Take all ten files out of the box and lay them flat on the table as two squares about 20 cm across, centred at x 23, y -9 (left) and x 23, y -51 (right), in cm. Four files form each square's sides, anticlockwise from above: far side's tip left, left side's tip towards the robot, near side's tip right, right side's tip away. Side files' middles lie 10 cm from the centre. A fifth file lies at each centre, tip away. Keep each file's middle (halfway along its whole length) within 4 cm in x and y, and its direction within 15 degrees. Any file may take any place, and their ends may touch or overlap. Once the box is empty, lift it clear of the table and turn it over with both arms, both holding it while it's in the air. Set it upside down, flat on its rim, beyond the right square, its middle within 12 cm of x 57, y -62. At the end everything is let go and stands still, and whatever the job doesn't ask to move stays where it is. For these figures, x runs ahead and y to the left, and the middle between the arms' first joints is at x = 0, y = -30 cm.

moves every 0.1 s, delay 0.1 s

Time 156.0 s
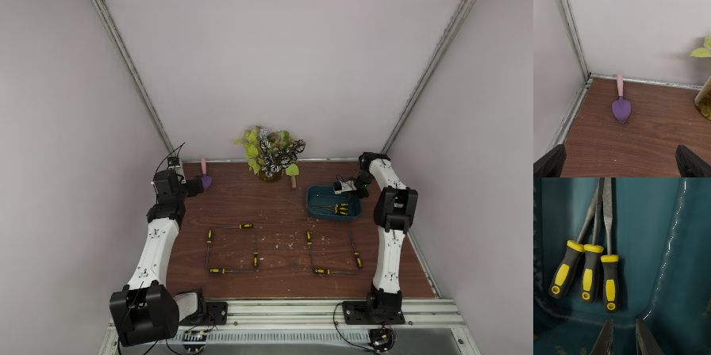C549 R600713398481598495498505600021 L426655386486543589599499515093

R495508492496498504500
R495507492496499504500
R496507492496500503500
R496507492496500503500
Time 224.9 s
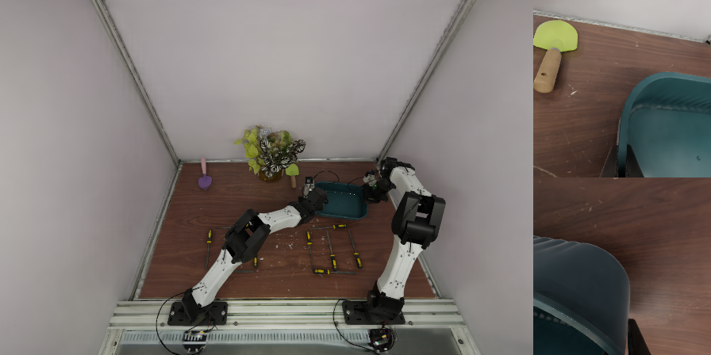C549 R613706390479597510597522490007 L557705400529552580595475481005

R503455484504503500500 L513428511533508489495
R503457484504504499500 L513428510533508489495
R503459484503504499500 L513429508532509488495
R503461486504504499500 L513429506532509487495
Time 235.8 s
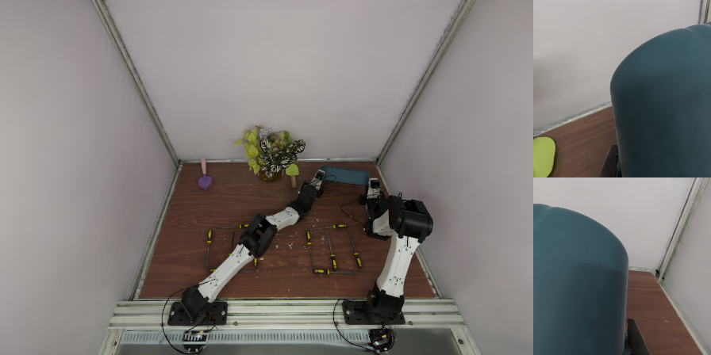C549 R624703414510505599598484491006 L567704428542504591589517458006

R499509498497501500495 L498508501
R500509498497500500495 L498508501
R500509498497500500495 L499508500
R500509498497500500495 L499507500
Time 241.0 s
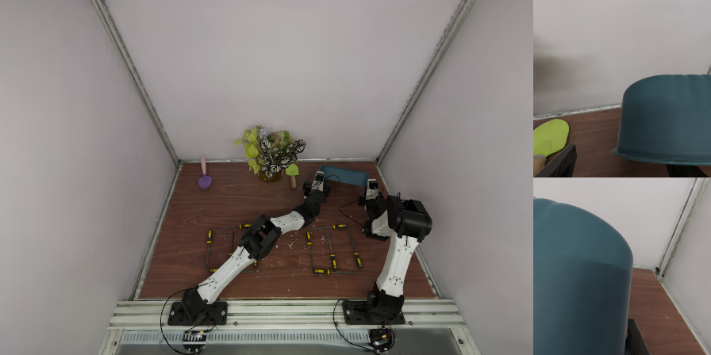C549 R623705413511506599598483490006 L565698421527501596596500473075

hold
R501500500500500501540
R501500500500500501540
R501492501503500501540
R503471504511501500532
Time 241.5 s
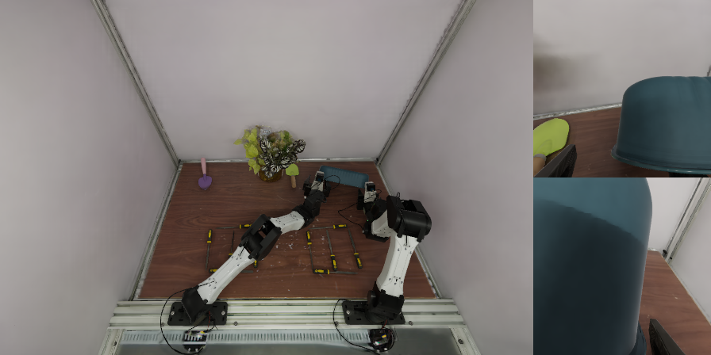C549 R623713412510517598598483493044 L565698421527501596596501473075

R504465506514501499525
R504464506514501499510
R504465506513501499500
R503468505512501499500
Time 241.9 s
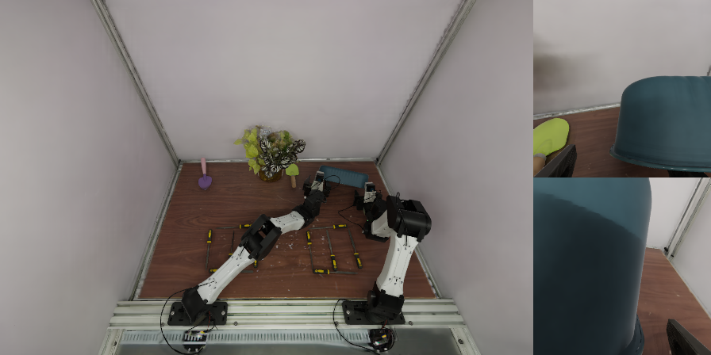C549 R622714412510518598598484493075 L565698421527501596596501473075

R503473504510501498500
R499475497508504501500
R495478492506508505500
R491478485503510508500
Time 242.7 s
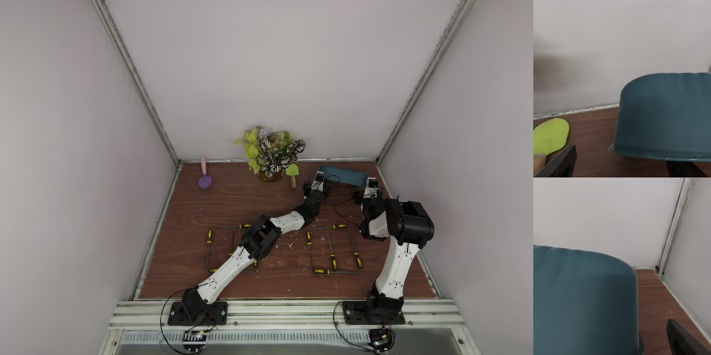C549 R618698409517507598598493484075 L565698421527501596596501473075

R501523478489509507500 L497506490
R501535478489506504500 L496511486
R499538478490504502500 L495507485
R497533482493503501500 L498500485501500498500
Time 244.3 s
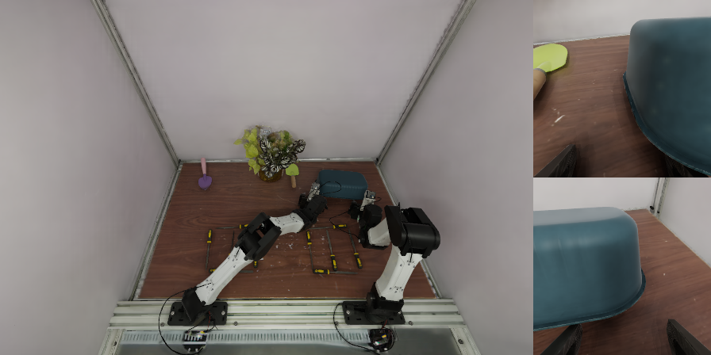C549 R615714394525538589596501473075 L560719410523540589597501474075

R491522474480499504500 L497501474484501504500
R490520471481499503500 L497500472486501504500
R488519468482499503500 L496500470487501504500
R488516463483499503500 L493499467488500504500
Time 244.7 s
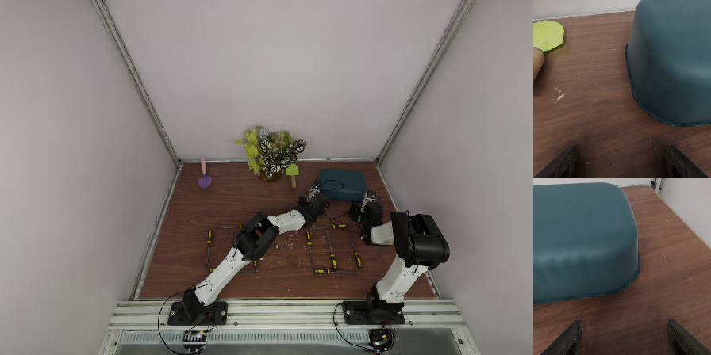C549 R614715389523552582596501472075 L559719404522555581596500474075

R488515460483499503500 L491498466489500504500
R491505465486499502500 L489488471492500503500
R494496472488499501500 L489478476495500502500
R495483475490499501500 L486463479497500502500
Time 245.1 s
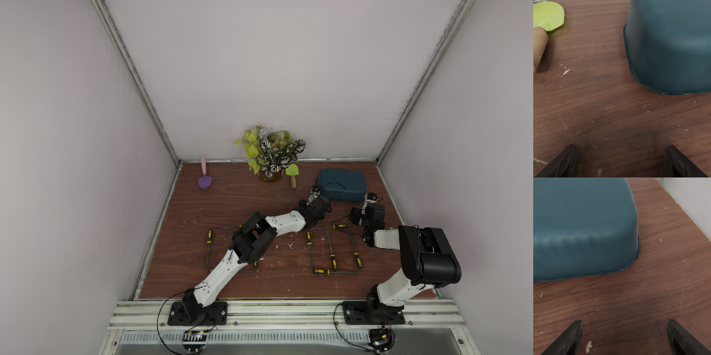C549 R611713382522558579596501473075 L557718396521561576596500473075

R496474476490499501500 L484453478
R497462478491499500500 L482445475
R497456478491499500500 L480442472
R497479480489499500500 L485463478498499503500
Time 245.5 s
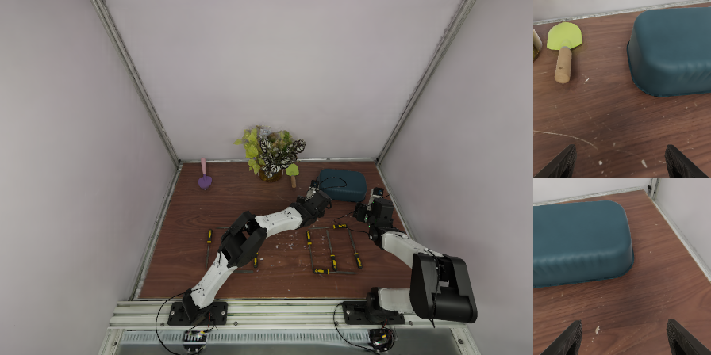C549 R611696378522557579596502472075 L553701390522561576596499473075

R497504481487499501500 L489487485497499504500
R497525484486499501500 L491508491496499505500
R497526487487499500500 L492516493496499506500
R498519491491499500500 L493514494497499505500
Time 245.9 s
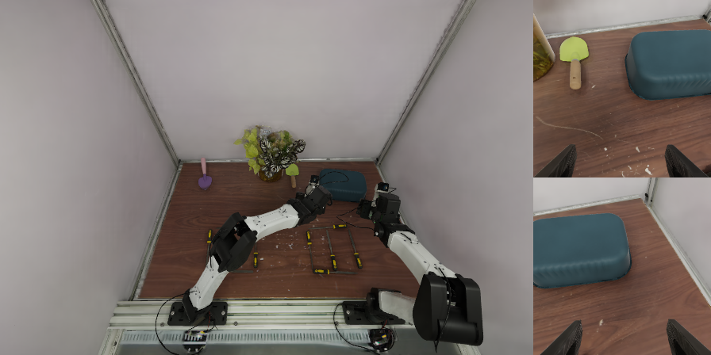C549 R611689376521559578596502472075 L551691387523561576596497473075

R498517493492499500500 L494512495497499505500
R498513495494499500500 L495510496498499504500
R499509497496499500500 L497507497499499503500
R499504499 L499505499
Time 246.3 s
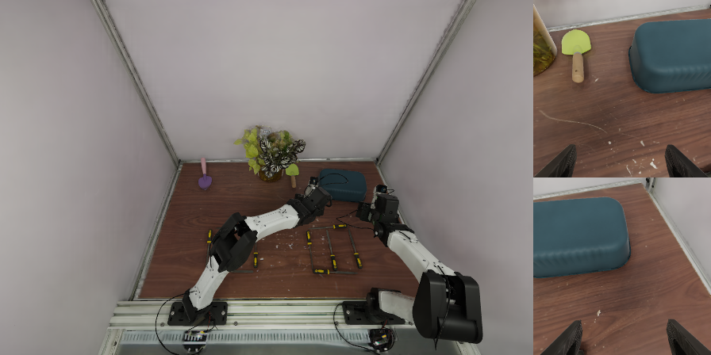C549 R611693374521564574596500472075 L550693386521563575596499473075

L500504500
L500503501
L500503501
L500503501
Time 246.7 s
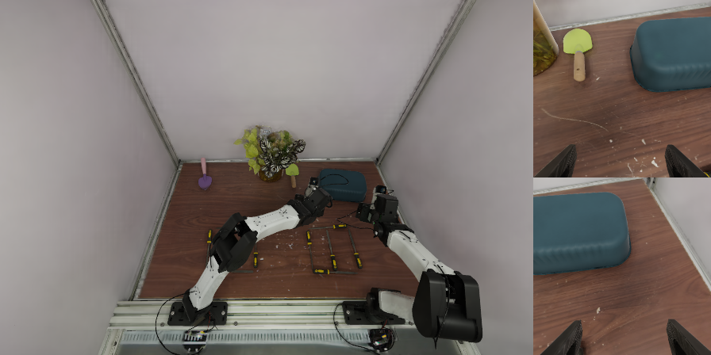C549 R611693373521565573596500473075 L550693386520563575596500474075

L501503501
L501503501
L501503501
hold
hold
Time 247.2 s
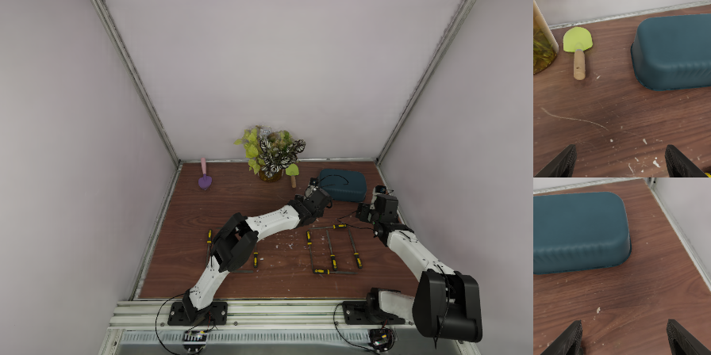C549 R610694373520565573596500473075 L549695386519564574597501474075

L501497500
L501497500
L501497500
L501498500
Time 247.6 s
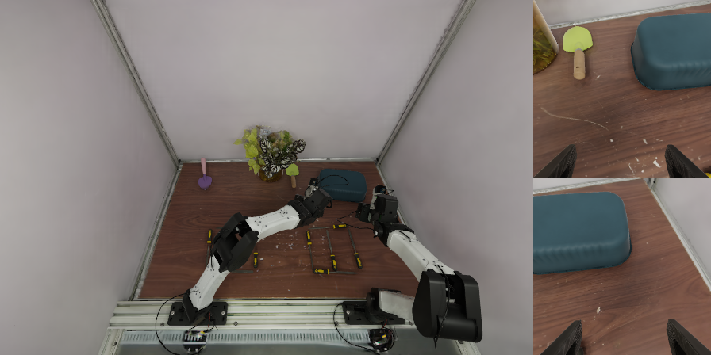C549 R610694373520565573596500473075 L549695386519564574597501474075

L501498500
L501498500
L501498500
L501497501
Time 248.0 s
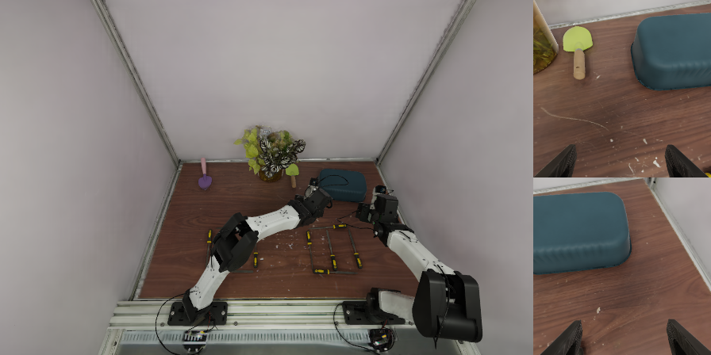C549 R610694373520565573596500473075 L549695386519564574597501474075

L501498501
L501498500
L501498500
L501498500
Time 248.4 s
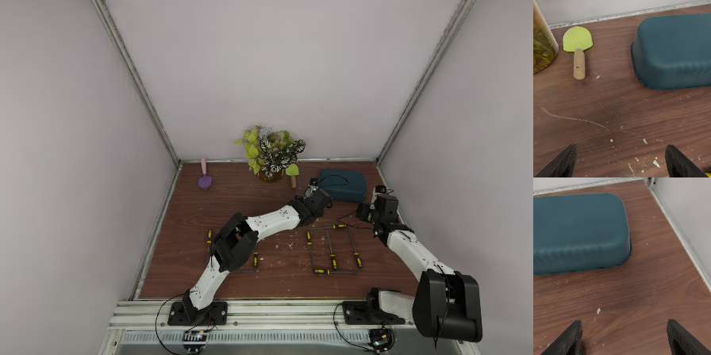C549 R610693374520565573596500473075 L549695386519564574597501474075

L501498500
L500498501
L500498501
L500498501
L500498501
done
